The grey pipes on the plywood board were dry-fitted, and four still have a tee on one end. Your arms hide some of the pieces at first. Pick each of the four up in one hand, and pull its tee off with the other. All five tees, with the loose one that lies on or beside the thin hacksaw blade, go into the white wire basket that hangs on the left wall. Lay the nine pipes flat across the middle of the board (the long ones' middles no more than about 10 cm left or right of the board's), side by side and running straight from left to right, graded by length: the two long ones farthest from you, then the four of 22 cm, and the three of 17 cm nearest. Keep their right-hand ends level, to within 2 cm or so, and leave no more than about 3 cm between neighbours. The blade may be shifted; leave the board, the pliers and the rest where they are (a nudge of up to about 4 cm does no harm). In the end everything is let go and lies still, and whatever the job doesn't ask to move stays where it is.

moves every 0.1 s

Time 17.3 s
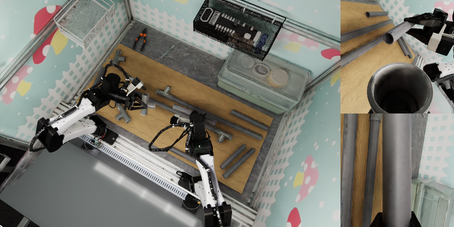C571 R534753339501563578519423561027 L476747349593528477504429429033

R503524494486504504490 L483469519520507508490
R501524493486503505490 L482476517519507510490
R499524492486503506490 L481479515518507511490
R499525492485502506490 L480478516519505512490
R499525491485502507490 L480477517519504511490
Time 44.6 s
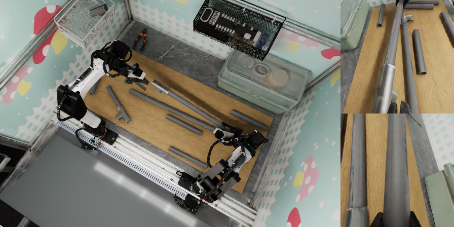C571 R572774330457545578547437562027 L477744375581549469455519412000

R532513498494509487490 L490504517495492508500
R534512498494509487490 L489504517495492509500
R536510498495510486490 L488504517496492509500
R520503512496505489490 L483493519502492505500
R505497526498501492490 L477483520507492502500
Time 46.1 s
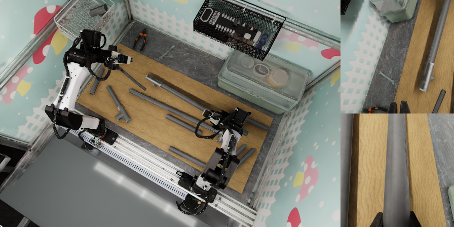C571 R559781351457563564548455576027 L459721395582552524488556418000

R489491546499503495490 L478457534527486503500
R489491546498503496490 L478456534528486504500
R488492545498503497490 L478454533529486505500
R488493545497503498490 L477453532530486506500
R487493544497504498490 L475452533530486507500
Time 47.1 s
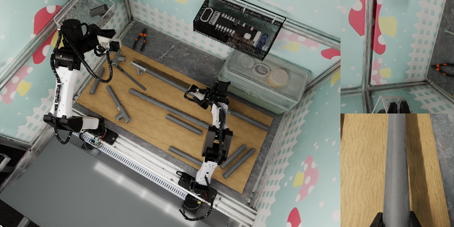C571 R539782378445569548551482584027 L444696414561534572495592460000

R484491545498500498490 L464463539526486513500
R484490545498499498490 L463468540524486514500
R484489544499498499490 L462470539523486515500
R485490541499497499490 L462474536520487515500
R486491536501497499490 L465475532518488514500
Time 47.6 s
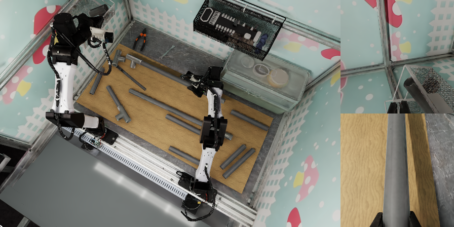C571 R532782392442571540550494586027 L431690426545526585485597478000

R488490530502497498490 L469477527516490513500
R491489521504497498490 L478480520513493510500
R494491518506497497490 L480482517512493508500
R495493516508497497490 L482483516511494507500
R495494518510496497490 L481483516510494507500
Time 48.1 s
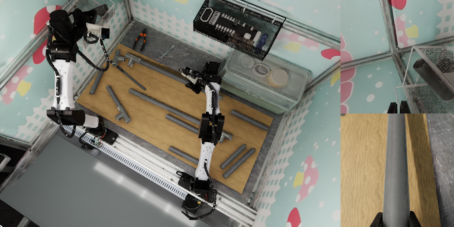C571 R530784396440572534551501586027 L425687431538522590478596486000

R495495518510496497490 L482486516509494507500
R495495519511496497490 L484488516508494506500
R495493519511496497490 L485486514508494506500
R495494519511496497490 L484486514508494505500
R494495520511496496490 L483486514508494505500
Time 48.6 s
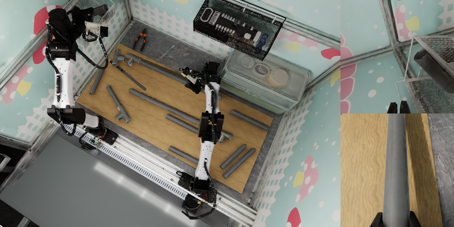C571 R530787397439572534551502586027 L422688433534521592474596488000

R495494518511496496490 L486486512508495504500
R495493517511496496490 L489486510507496504500
R495492516511496496490 L491487508506497503500
R495492516511496496490 L491488508506497503500
R496492516511496495490 L491488508506497502500
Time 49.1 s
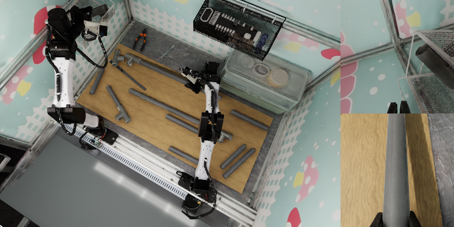C571 R530787397439572534550503586027 L421687434532519593472596490000

R496492516511496495490 L492488508505497502500
R496491515511496496490 L493490506505497502500
R498491512509497496490 L496492503503498502500
R499492508507498497490 L497495501
R500493506505499499490 L498498500
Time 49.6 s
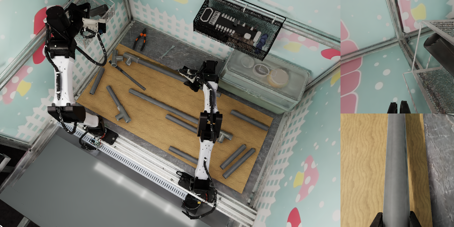C571 R528787400441572537548495588027 L419684436529516594470595493000

R501494503503499500490
R501495501 L501502500
R501496500 L501502500
R500497500 L501502500
R500497500 L501502500
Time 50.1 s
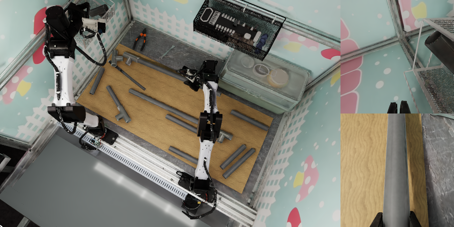C571 R528786401441572538547492588027 L419684436529515594470595494000

R500497500 L501502500
R500497500 L501502500
R500498499
hold
hold
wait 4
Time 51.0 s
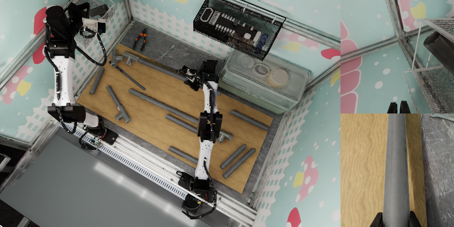C571 R528786402441571538547492588027 L419684436529516594470595493000

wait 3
R499488499 L508505491494503498540
R499477499 L516511483487505496540
R500467494 L523516474481507495540
R501464489502500501490 L529520469477509493522
R504477476 L531528467473510492515
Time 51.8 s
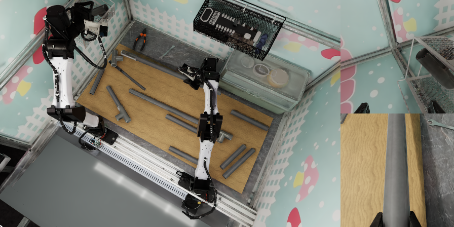C571 R527780399439571536547495588027 L424685430535528590472594482058

R507480467503501500490 L530534468471510492500
R509483465507501500490 L531539467470510491500
R510488469510501499490 L531540466470510491500
R511492475513501499490 L531538465470510491500
R514494478515501498490 L530535466471511491500
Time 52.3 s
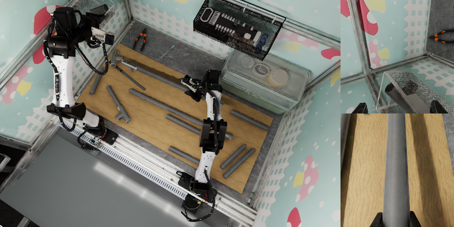C571 R529781382438570535549499587027 L435695419547550572476586456060

R518492479517501498490 L530534466472511491500
R521488480518500498490 L530535465472511490500
R524485481520500498490 L531534464473511490500
R525482482521500498490 L531533464473511490500
R526480482521500498490 L531535465472511490500
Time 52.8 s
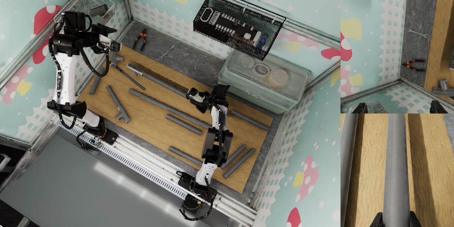C571 R537782369439565545551489585027 L445705409560563549476573436060

R527479482522499498490 L531536465471510490500
R527478483522499497490 L530536466471510490500
R527479481522499497490 L530535466472511490500
R526481480521498497490 L529534466472511489500
R525482478521498497490 L528533466472512489500
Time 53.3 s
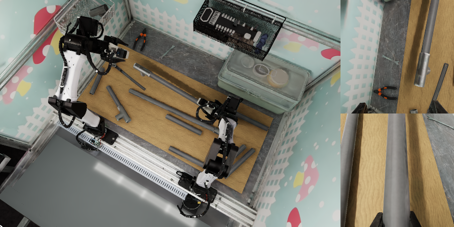C571 R549777360441555559552470580027 L455718399570568522473553420060

R525484476520498496490 L527532465472512489500
R523486474520498496490 L526531465473513488500
R521487472520497495490 L523532466473513487500
R520489471520497495490 L520532467474514487500
R511492479514497496490 L514521475481511489500
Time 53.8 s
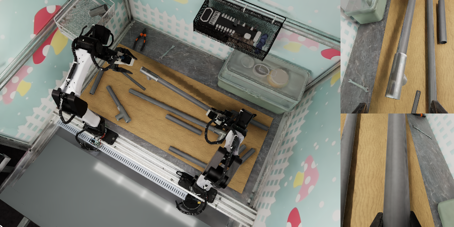C571 R560773350443543570550450571027 L462732390578563493466531411060

R508494480513497496490 L509518477485511489500
R506496480511497496490 L505516478487511488500
R505498477510497498490 L502519478486511488500
R505499481506499499490 L502515482488509490500
R502500483504499500490 L503510485490507491500
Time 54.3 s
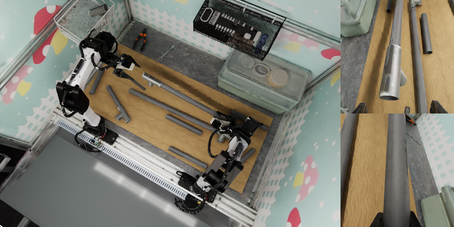C571 R565770344445535575544436563027 L464740386581554477458524412060

R499502483503499501490 L505506485492505492500
R499504482502499503490 L505506484492504493500
R499505483500499504490 L506506485492503494500
R498505484500499504490 L506505488493503495500
R497505484499499505490 L507505488493503495500
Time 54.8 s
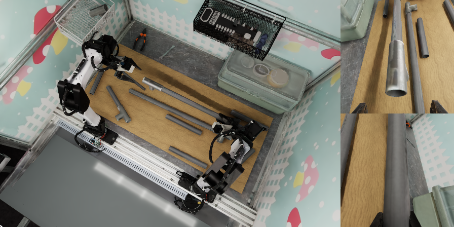C571 R568769341445532578539428557027 L465743384582551473457523413060

R497505484499500506490 L507505488493503495500
R496506485497500507490 L506506488493503495500
R494507487496500507490 L505503490493502495500
R492507489494500508490 L504501491494502496500
R492508491494501508490 L503500491494502496500
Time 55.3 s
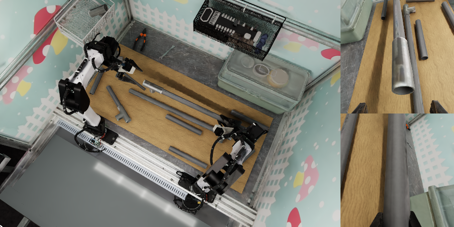C571 R569769339445530578537424554027 L466745383582549471456523413060

R492507491493501509490 L503499491494501496500
R492507491493501509490 L503499491494501496500
R494505493494501508490 L503499490494501497500
R495504494495501507490 L502499492495501498500
R497502496497501505490 L501498494496501498500
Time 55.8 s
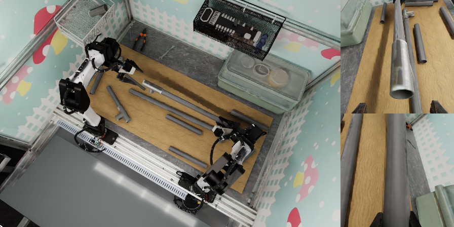C571 R567771337444530577542430558027 L467745382583546468455522413060

R498501498498500503490 L500499496497500499500
L499500497
L499501498
R501498502
R501498502
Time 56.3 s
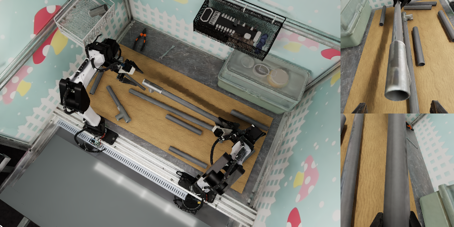C571 R566771337443530577544432559027 L467745381583544467455520413060

R502498502
R502498502
R502498502
R501499502
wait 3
L503500499
L506500497
L510502496
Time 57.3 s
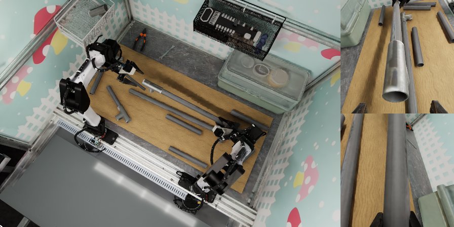C571 R567770337444530577543431558027 L467745380583544466455518413060

L513502496
L515504497
L516505499503499499500
L516505501503499499500
L515504503503499499500
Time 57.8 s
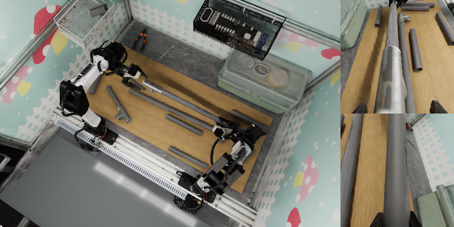C571 R567770337444530577543431558027 L472748377582544465454517413060

L513503504504498499500
L511503504504498499500
L509501504504498500500
L508500505504499500500
L506500505504499500460
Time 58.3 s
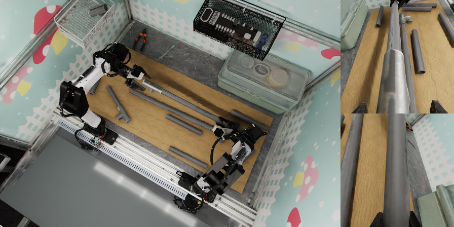C571 R567770337444530577543431558027 L476750376583544465454517413060

L504500505504499500460
L503500504504499500460
L502500503503499500470
L502500503503499501470
L502500503503499501470
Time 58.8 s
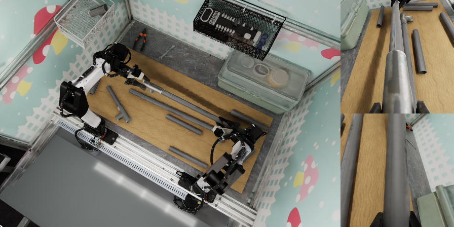C571 R567770337444530577542430558027 L476750376583544466455518412032

R500501499 L501500503
R501501499499501500490 L501500503
R504503499498502499490 L499500505501499501490
R506504500498503498490 L497500507501498501490
R513508500497505495490 L494500511500496503490
R520511501496508492490 L491500516499494505490
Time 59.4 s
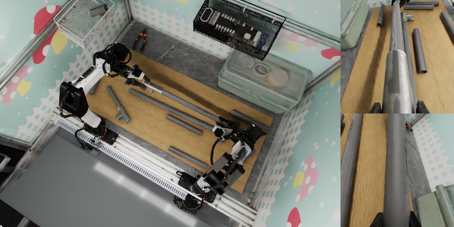C571 R567770337444530577542430558027 L476750377583545467455518412032

R529515500494510490490 L489502519498493507490
R537519499492513487490 L487504523498491509490
R545524498490516485490 L483506526497490510490
R553526497489519482490 L480507528498488511490
R562529495487522479490 L477507531498487512490
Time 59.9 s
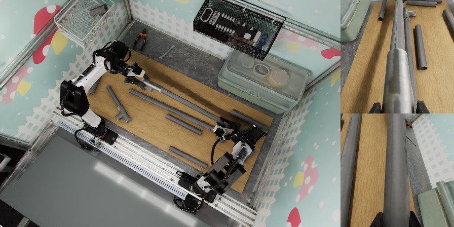C571 R571772337448532579545432557027 L474750381582550471460513409032

R566530494486523477490 L476507529498487512490
R540524507487514481490 L479492519502491507490
R515518520488507485490 L479478516508493503490
R500514529489503489490 L480463518515491499490
R495511531489503491490 L482453520521489497490
